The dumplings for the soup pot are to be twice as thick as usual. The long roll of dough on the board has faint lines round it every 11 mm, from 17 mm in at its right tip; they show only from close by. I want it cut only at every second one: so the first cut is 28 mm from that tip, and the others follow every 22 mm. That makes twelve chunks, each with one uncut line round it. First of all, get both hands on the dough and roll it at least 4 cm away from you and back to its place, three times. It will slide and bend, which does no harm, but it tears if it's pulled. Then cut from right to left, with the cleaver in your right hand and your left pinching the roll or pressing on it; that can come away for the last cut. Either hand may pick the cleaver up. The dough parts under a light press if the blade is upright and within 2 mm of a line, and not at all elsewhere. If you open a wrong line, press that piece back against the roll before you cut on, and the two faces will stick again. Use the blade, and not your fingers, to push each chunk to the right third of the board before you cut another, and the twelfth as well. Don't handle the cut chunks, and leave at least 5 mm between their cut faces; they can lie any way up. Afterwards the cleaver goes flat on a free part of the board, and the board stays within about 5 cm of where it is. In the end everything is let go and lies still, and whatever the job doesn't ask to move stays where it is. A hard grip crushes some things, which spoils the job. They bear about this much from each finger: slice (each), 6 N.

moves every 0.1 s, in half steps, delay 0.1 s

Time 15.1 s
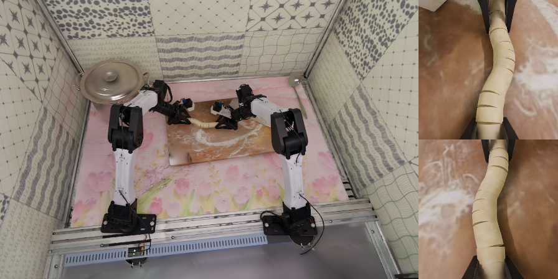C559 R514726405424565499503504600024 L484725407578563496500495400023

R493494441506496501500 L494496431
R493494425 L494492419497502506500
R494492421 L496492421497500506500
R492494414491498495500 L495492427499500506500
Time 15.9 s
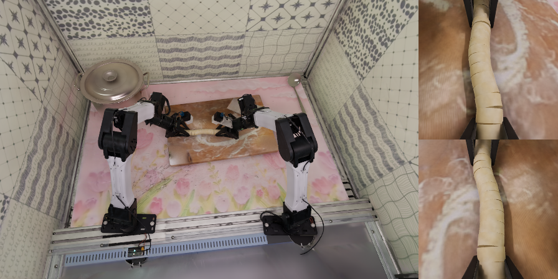C559 R515726394424564505502496600024 L483726392578562496498496400023

R493492491488498499500 L494492513499498508500
R493492509488498499500 L494490532499500508500
R492492531490498499500 L496496550499500508500
R493494541492496499500 L495508554497500508500
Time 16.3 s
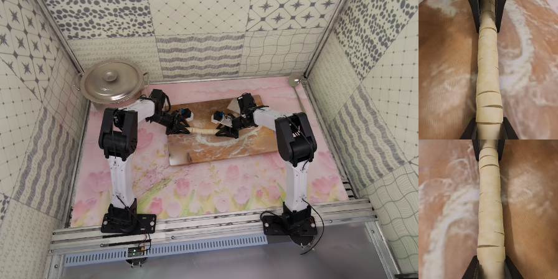C559 R514726397425566502503500600024 L484723398578562497499497400023

R492492545496496501500 L496514546495500505500
R492492549 L495512542495500505500
R494494535 L494508530497502506500
R494494530504494502500 L496506520497502506500
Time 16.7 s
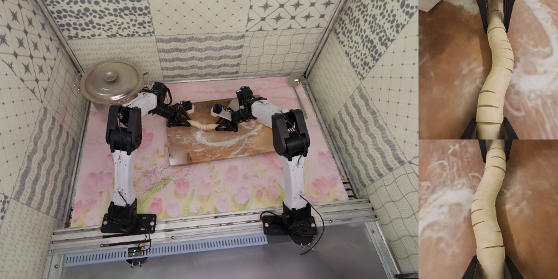C559 R514726404425566499503505600024 L484724407578563497499496400023

R493494509508494503500 L495504495499502506500
R493494491508496503500 L493504477
R493494459508496503500 L491506444
R492494435506496501500 L491500424
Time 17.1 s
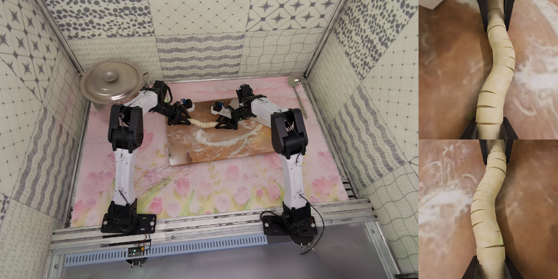C559 R514726405424565501503502600024 L484726407578562497499496400023

R493494429 L491492422499502506500
R492492431 L494492431497500508500
R490492432494498497500 L494492447501500506500
R490492432492498497500 L492492447499498506500
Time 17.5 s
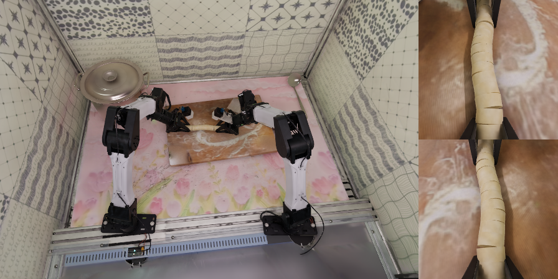C559 R515726399423564504502496600024 L483726397578562496498496400023

R492492437490498497500 L494492453499498508500
R491492440490498497500 L493492459497498508500
R493492445488498499500 L494492463497498508500
R493494457488498499500 L493494477499500508500
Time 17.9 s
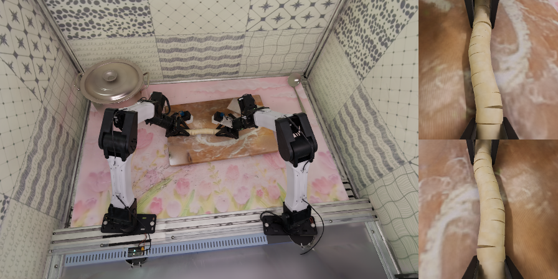C559 R515726394424564505503495600024 L483726392579562496498496400023

R494496469488498499500 L494498487499500508500
R493498477488498499500 L494500497499500508500
R493500479488496499500 L494500499499500508500
R493498479488496499500 L494500499499500508500
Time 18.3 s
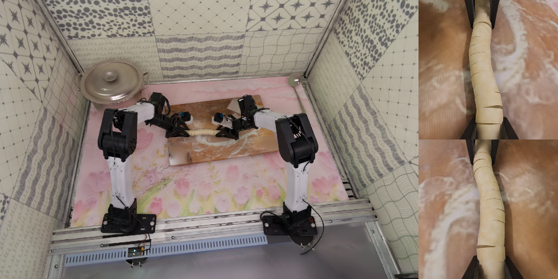C559 R515726394424564505503496600024 L483725392579562496498496400023

R493498479490496499500 L492504497499500508500
R493498479492496499500 L493508495497500508500
R492498481492496499500 L493508495497500508500
R492498481492496499500 L493508495499500508500
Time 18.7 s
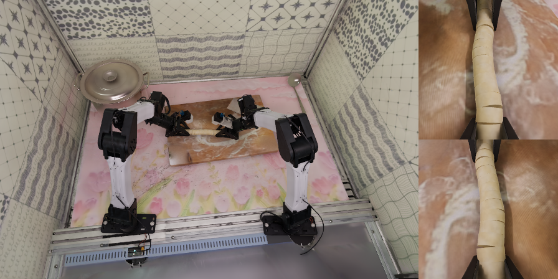C559 R515726394424565504503497600024 L483725393578562496498496400023

R492498481492498499500 L493508495499498508500
R494500485494498499500 L495506495
R496498487 L497504496
R495498489 L497502496
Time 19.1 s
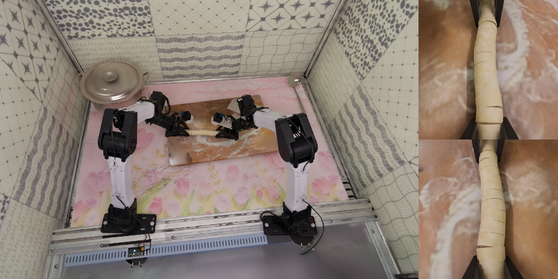C559 R514726393424565502502499600024 L483726393577564496498496400023

R497498492 L497500496
R497498492
R497498494
R497498494 L500496498
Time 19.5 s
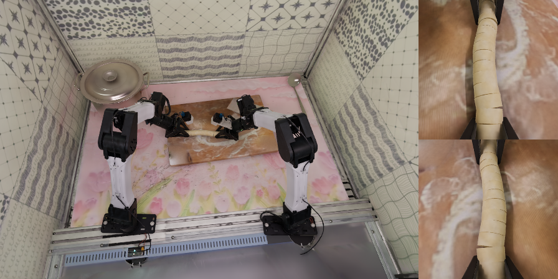C559 R514726392424566502502500600024 L483726392576564496499495400023

R499498494
R499498496
R499498496
R499498496
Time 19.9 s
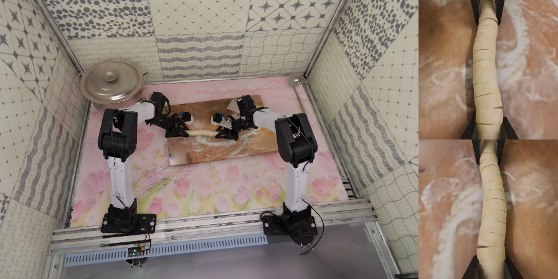C559 R514726392425566501502500600024 L482726392576564496499495400023

R499498496
R499498496
hold
hold
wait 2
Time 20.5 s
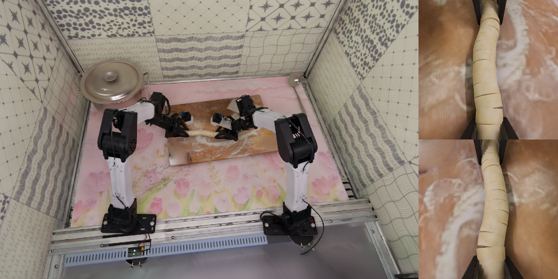C559 R514726392425566501502501600024 L482726392576565496499495400023

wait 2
R502500502
R501498504
R501498504502500502529 L502496502500502498528
R501498504502500500529 L502496502500502498528
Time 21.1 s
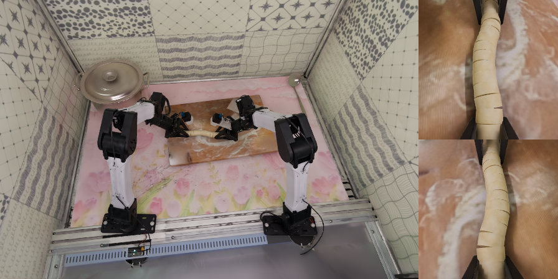C559 R513726391424565499501503600036 L482726391576565496499494400034

R503496508504500500516 L501494504502502498517
R504496513506502499500 L503490508
R506482513506502499500 L501476508
R508468513506502499500 L497464508
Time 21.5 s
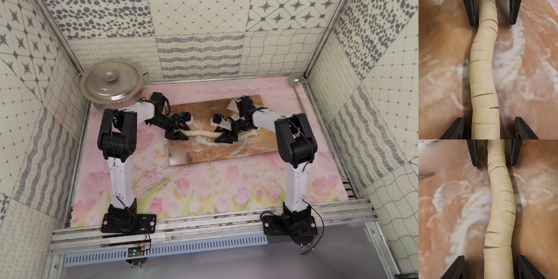C559 R513726390424565498501504600052 L482725391576565495499493400050

R520448517508504499500 L497444508506502497500
R530430522510504501500 L497430506510504497500
R553430529512510501500 L507428507517508494509
R574438535514514504500 L517434508523512493509
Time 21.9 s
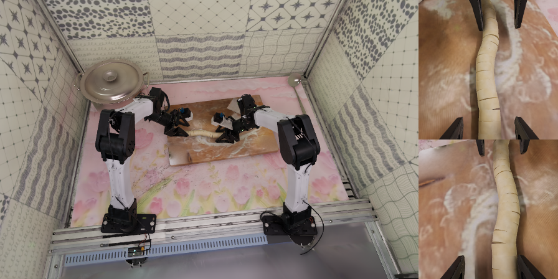C559 R516720388424565498502506600052 L482716392576564497498498400054

R567454532512512503500 L519456506519510492505
R572474525510512503500 L528466505521512491500
R574488519505512505500 L538466505526514489500
R582490518505514507500 L545462508532518488500
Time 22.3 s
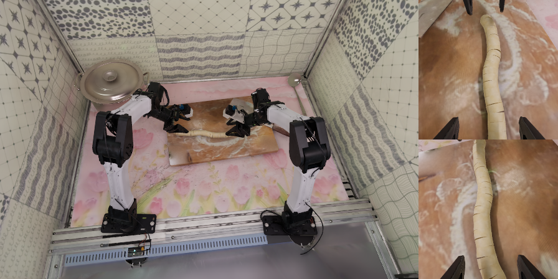C559 R528715392424565506511504599052 L484711393577564499494506400058

R590484523509516507500 L549456510536518484500
R591480527511518507500 L549458512536518484500
R588478525513516508500 L549460514536518484500
R588480525513516508500 L549462512536520484500
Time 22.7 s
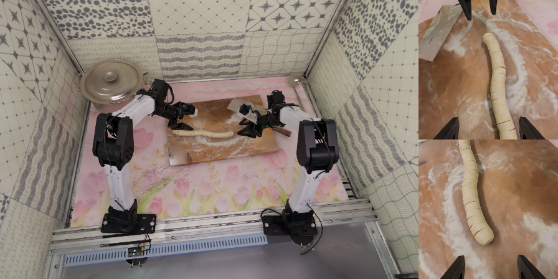C559 R543715395424563515523504597052 L490705393580561503487522403058

R588482525511516507500 L549460512538520485500
R590484523511516505500 L549456514538520483500
R588484523511514505500 L548452516540518483500
R590484521509514505500 L550450516540518483500
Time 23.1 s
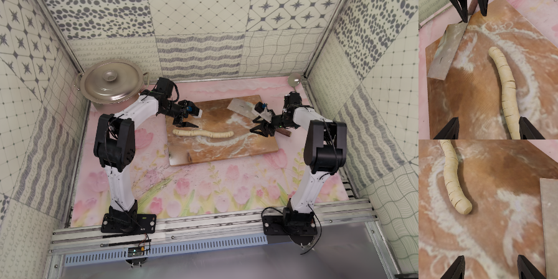C559 R557715397425561525534503594052 L496702394582557505480536409058

R590484521509514505500 L550448516542518483500
R586484523509514505500 L550448516542520483500
R577484526511512505500 L548448518540518483500
R565488526509510505500 L542450517536516484500
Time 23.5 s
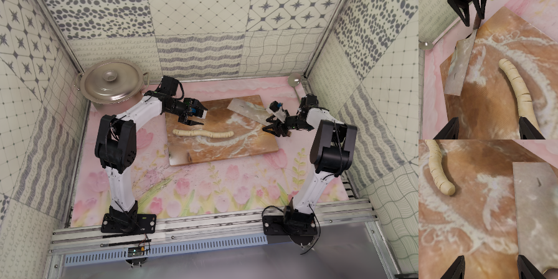C559 R571713398427559533543503590052 L502698395585552507476550417058

R553492525508508503500 L538454517532514484500
R538498521506504503500 L529462514526512487500
R530502518506502503500 L529462514526512487500
R526502517506502503500 L529464512526512489500
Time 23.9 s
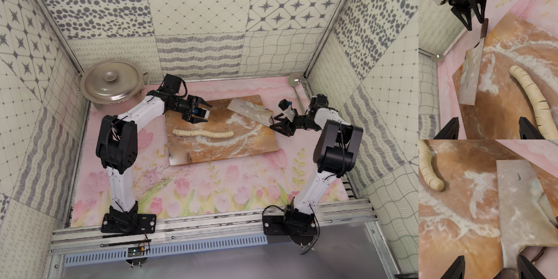C559 R576712400427558537546502589052 L505695396587549508474559424058

R526502517506502503500 L531464512526512489500
R526502519506504503500 L531468510524512489500
R526500519506502503500 L529470510522512489500
R526502519 L529472510522510489500
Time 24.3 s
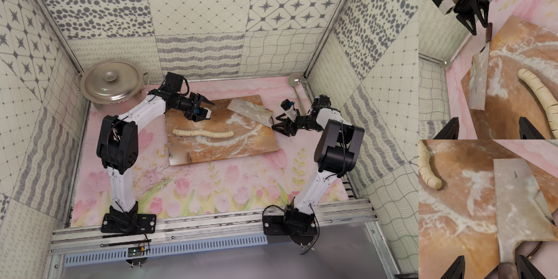C559 R578712400428558538548502588052 L507692397588546508472565430058

R526502519506502501500 L529474512522510489500
R522502519 L525480509517510490500
R518502516 L519482510515508492500
R514502516 L515486510511506493500
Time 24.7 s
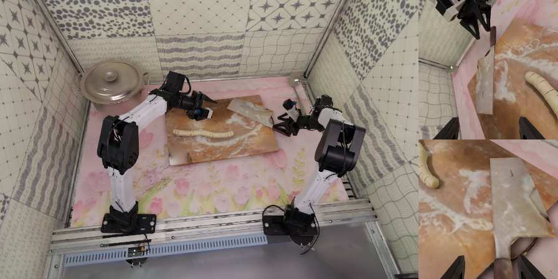C559 R580712400428557538548502588052 L509690397589544509472570434058

R514502516 L513492508509506493500
R514502516 L513494508507506493500
R514502516 L513494508507506493500
R512502514 L513498508507504495500
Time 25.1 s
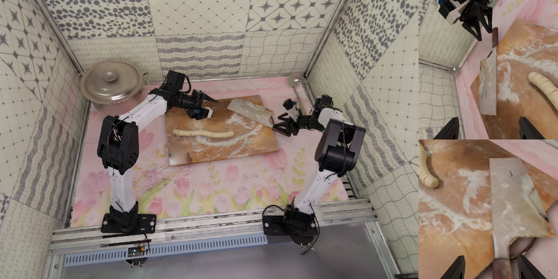C559 R581712401428557539548502587052 L510688397590542509472572436058

R507502509 L509504505
R503500504 L506512503
R501498504 L502516502
R501498504 L500514502
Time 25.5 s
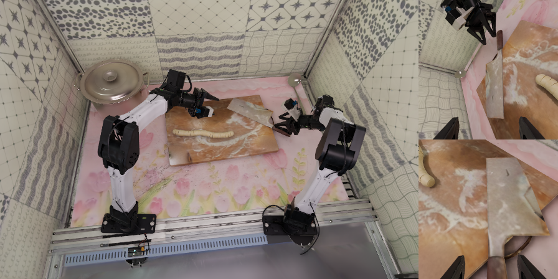C559 R582712402427556539548501588052 L511687398591540508473574439058

L498510500
L498504500
hold
hold
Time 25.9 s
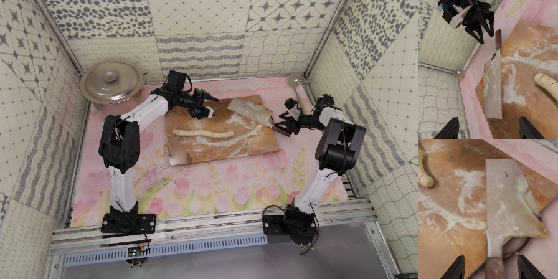C559 R582712402428556540548500588052 L511688398591541508473574438058

hold
R506514499498500502495
R514528498500500504495
R521544496499498506495
R521550496501498506500
R515540496501496506500
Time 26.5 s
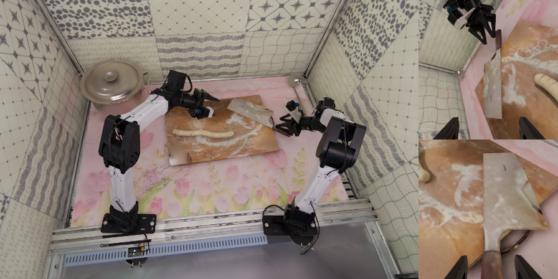C559 R585718402426555540549503587046 L511688398591541508473574438058

R502532498503496504495
R494526499504496502495
R492522501
R490524499
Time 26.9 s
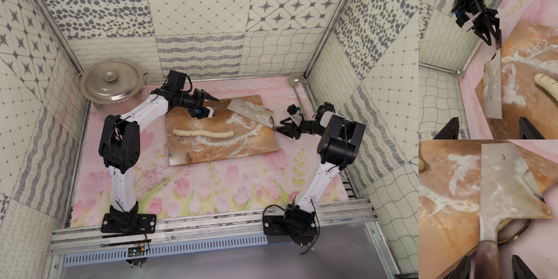C559 R587723403425553540548501588041 L511688398591541508473574438058

R489522495
R487524492
R485526490
R485528490
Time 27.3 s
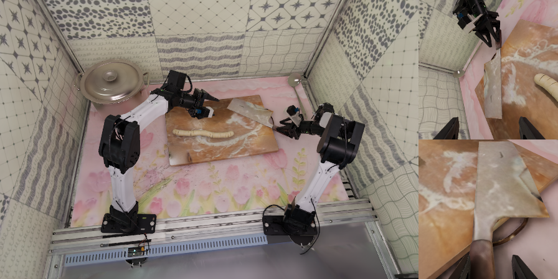C559 R587724404426553541548499588041 L511688398591541508473574438058

R485530490494500501500
R485530490494500501500
R487530488492500499500
R487530488490500499500
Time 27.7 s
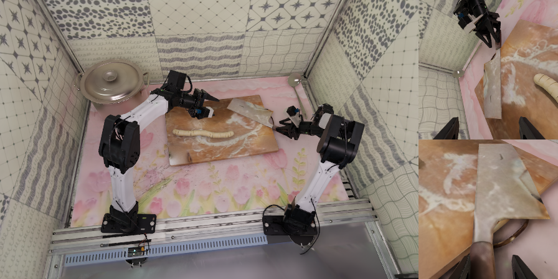C559 R586725404425551542548499588041 L511688398591541508473574438058

R489528489490500499500
R489528489490500497500
R489528489490498497500
R491524489493500495500
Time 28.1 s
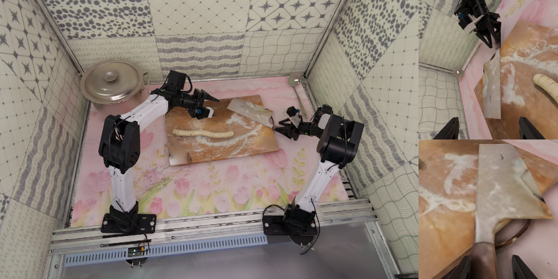C559 R585726404424551541548501588041 L511688398591541508473573438058

R497516492495500495500
R500502496
R504492502
R502490502
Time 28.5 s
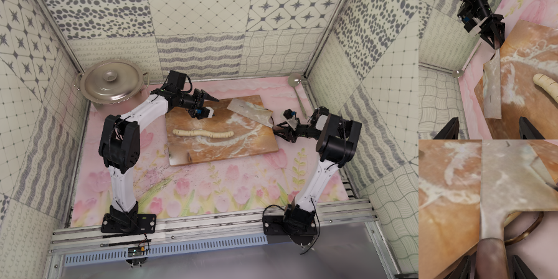C559 R585729402425554539548502588041 L511689398591541508473573438058

R502490502
R502490502
R502490502
R502490502
R502490502
R502490502
R502490502
R497490506502500500494
R493492507502500500494
R495492505502500500495
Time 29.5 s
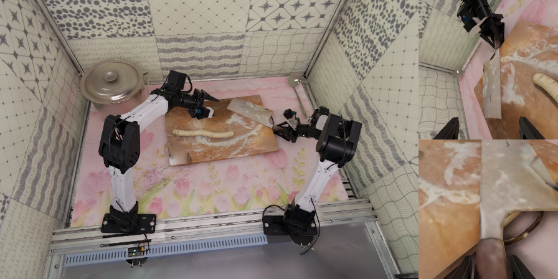C559 R585729402425554539548503588036 L511689398591541508473573438058

R495492505
R495492505
R495492505
R495492505
R495492505504498500467
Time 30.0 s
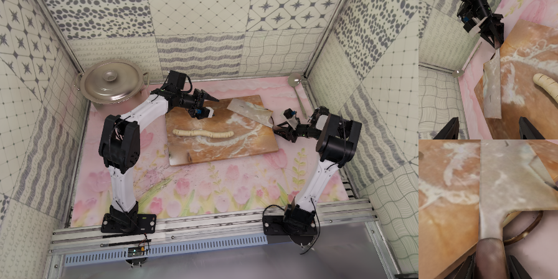C559 R585729402425554539548504587034 L511689398591541508473573438058

R497494506504498500467
R498494504504498500473
R498494504504498500473
R500494504504500500473
R500494504
R500494504
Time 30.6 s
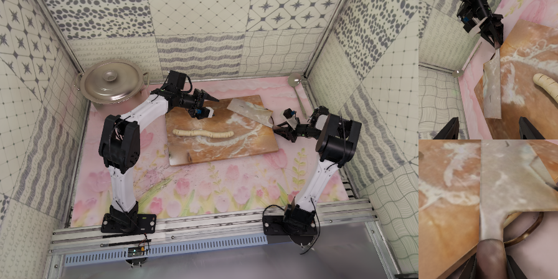C559 R584729403425554539548503588028 L511689398591541508473573438058

R500494502
R500494502
R500494502
R498494500
R498496500
R498496500
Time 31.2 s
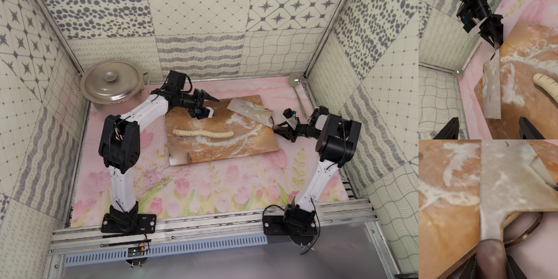C559 R584729403425554539548503588028 L511689398591541508473573438058

R498496498
hold
hold
hold
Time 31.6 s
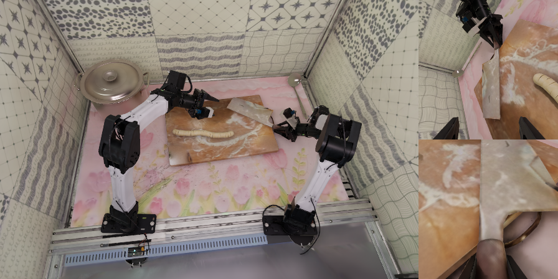C559 R584728403425554540548502588028 L511689398591541508473573438058

R499502496
hold
hold
hold
